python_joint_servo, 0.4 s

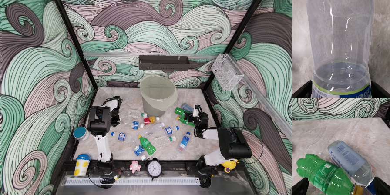R joints 0 88 22 41 -1 1, 386 -304 98, 91 1 -40, 0 -100 -3, 94. L joints -2 115 76 -58 -14 -112, 334 329 31, -9 24 -97, 95 32 -1, 84. Camera -142 84 913, 64 -2 -77, 0 -100 2
right.servo_j([-0.008, 1.543, 0.388, 0.723, -0.021, 0.022])
right.gripper.move(0.094)
left.servo_j([-0.027, 2.003, 1.334, -1.019, -0.239, -1.960])
left.gripper.move(0.084)

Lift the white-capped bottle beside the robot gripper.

left.servo_j([-0.027, 1.999, 1.331, -1.021, -0.239, -1.961])
left.gripper.move(0.042)
